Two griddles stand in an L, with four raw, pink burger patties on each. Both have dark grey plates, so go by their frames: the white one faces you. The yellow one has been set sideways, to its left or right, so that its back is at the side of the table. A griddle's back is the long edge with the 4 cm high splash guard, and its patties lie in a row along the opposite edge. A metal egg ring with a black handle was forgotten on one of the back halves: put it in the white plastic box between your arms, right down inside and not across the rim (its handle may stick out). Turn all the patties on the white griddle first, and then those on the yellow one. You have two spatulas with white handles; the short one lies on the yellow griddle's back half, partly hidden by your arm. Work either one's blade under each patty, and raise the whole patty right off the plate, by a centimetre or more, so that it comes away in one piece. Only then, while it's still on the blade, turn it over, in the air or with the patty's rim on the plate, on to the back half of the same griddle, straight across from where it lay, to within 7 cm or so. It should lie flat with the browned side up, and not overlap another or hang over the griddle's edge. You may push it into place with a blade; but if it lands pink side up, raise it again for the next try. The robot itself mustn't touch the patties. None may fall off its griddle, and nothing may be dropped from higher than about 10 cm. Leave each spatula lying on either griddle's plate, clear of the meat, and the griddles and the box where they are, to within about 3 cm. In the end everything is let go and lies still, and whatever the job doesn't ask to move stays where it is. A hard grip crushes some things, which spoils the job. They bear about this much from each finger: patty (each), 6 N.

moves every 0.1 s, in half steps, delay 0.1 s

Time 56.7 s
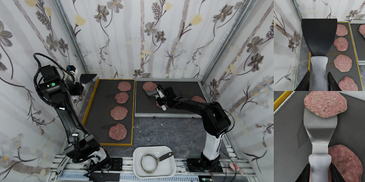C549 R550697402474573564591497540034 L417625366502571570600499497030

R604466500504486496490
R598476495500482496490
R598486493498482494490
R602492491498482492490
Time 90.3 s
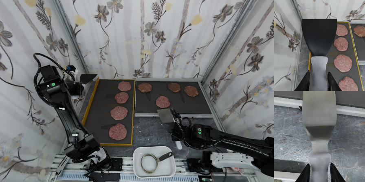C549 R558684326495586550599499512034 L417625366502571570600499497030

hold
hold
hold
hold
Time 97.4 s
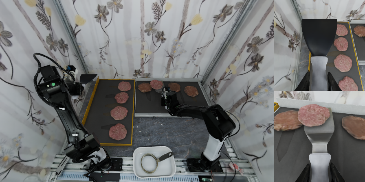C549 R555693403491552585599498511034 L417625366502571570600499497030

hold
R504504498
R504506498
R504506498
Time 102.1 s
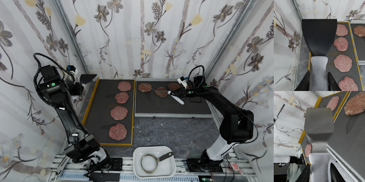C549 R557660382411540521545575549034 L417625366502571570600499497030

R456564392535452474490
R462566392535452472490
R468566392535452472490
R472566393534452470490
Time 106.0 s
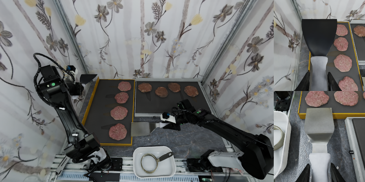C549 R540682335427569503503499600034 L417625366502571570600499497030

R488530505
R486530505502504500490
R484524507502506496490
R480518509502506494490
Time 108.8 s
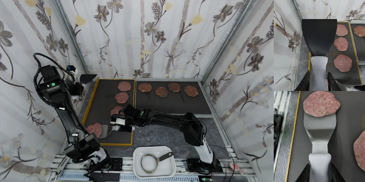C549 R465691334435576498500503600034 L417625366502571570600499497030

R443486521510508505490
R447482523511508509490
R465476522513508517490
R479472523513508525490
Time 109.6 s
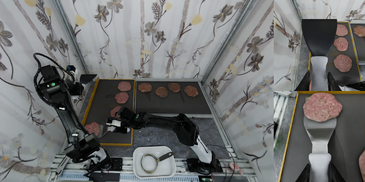C549 R460696335429571500501501600034 L417625366502571570600499497030

R507436516508508530490
R505434516507508524490
R497432518507508520490
R493430520509506520490
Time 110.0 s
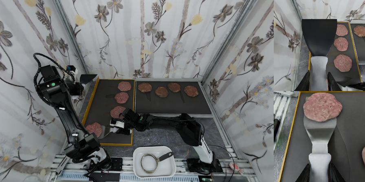C549 R464698334426568499501503600034 L417625366502571570600499497030

R489432521509506520490
R489432521509506520490
R489430521509506520490
R489432521509506520490
R489434519509506518490
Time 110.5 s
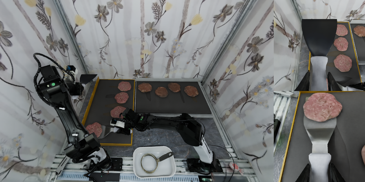C549 R464696334426567499502503600034 L417625366502571570600499497030

R487444517509504518490
R487462513509504514490
R490486509506502506490
R496504504
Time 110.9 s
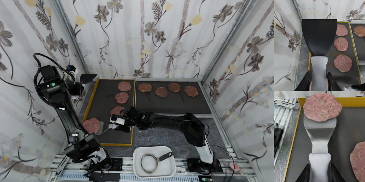C549 R462688336421561502503500600034 L417625366502571570600499497030

R502514502
R502512502
R502512500
R500512500
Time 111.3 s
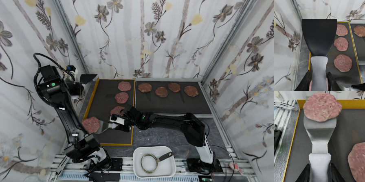C549 R462688336420560504504499600034 L417625366502571570600499497030

R500512498
R500510498
R500510498
R502510498
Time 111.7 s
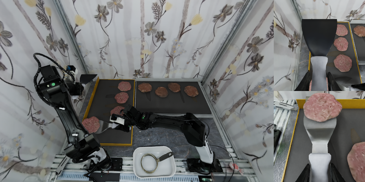C549 R462688337421561504504499600034 L417625366502571570600499497030

R500508498
R500508500
R498506500
R498506500
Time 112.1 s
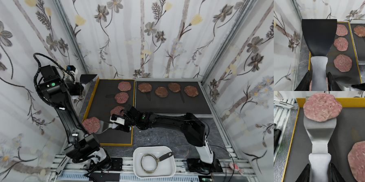C549 R463688336421561504504499600034 L417625366502571570600499497030

R498504500
R498504502
R498504502
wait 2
R498494500
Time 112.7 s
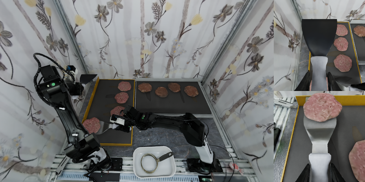C549 R463690336422562504504500600034 L417625366502571570600499497030

R498494500
R498494500
R498496500
hold
hold
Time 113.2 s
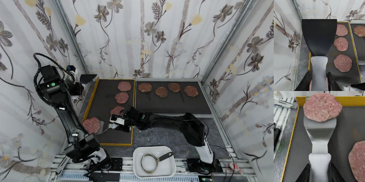C549 R462689337421562504504499600034 L417625366502571570600499497030

hold
hold
R515506517500498494490
R528512537501498486490
R540512572501498482490
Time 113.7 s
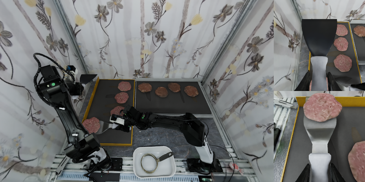C549 R463689338422563504503498600034 L417625366502571570600499497030

R547514600501500480490
R552516613501502478490
R554518609501502476490
R546514604503500480490
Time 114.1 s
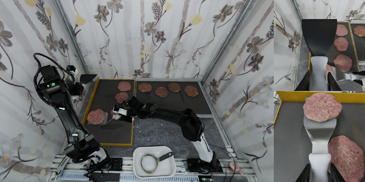C549 R469687359427567511508493599034 L417625366502571570600499497030

R537510600505500484490
R525514587513500489490
R514520577522502493490
R506530540526502497490
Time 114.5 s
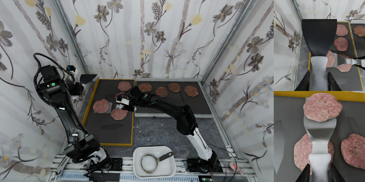C549 R472686377429568518510484598034 L417625366502571570600499497030

R497532516528504498490
R493530488530502500490
R495516472534502500490
R494480470544504502490
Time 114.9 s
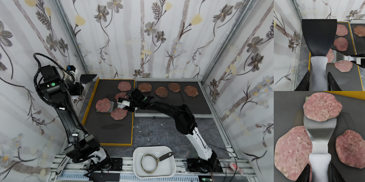C549 R472693378430566528511472595034 L417625366502571570600499497030

R499470476550506499490
R502448472576510500490
R508422468602516501490
R517398449620520500490
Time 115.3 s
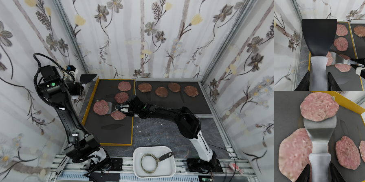C549 R470692371431555546510444582034 L417625366502571570600499497030

R519380437628522499490
R520372419628520497490
R523366405624520497490
R523382411598516497490
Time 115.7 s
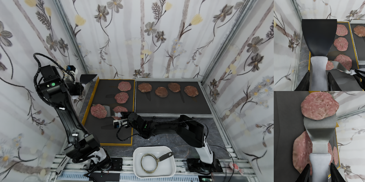C549 R469687354433527569501407537034 L417625366502571570600499497030

R522400421572512496490
R525406439540512498490
R527414446518510499490
R528430458504510502490
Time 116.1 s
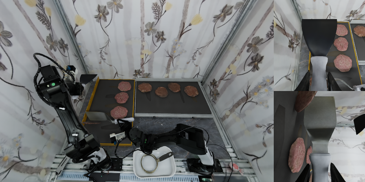C549 R467676340432509572498401510034 L417625366502571570600499497030

R526452467498510500490
R537488482486506493490
R546512496473504487490
R591516519449504491490
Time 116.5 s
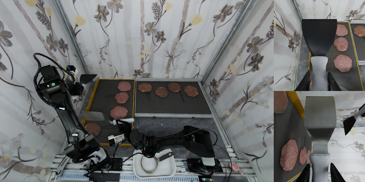C549 R468669335431508572499401511034 L417625366502571570600499497030

R628516533432504494490
R659514546418504498490
R665514547414506501490
R664532527410502503490
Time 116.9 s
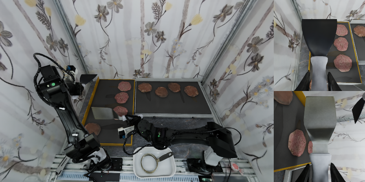C549 R488662344432529568502409541034 L417625366502571570600499497030

R661552507406500503490
R657580482404496503490
R654592466404496505490
R647610440406494507490
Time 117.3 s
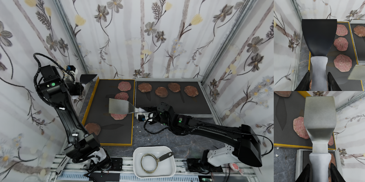C549 R513662351431547555510431572034 L417625366502571570600499497030

R636620425410494507490
R625632405416492507490
R614636394420490506490
R610640388424490508490
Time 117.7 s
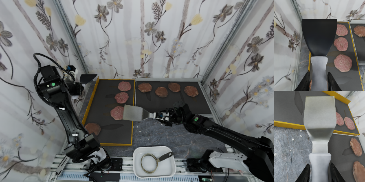C549 R533675345429559539514457589034 L417625366502571570600499497030

R610638390426492508490
R593618411438494507490
R576598428452496509490
R539580448470494508490
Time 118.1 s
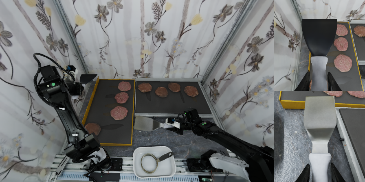C549 R552694337428565524519486597034 L417625366502571570600499497030

R516578461480496507490
R500568464484492509490
R494552468489492513490
R492536470493492518490
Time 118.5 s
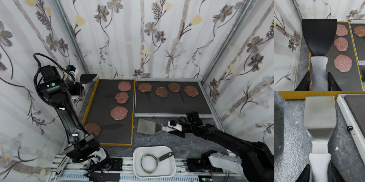C549 R554702336427565521519490598034 L417625366502571570600499497030

R494530470495492524490
R498532468493492524490
R498532466491492525490
R498532464491492523490
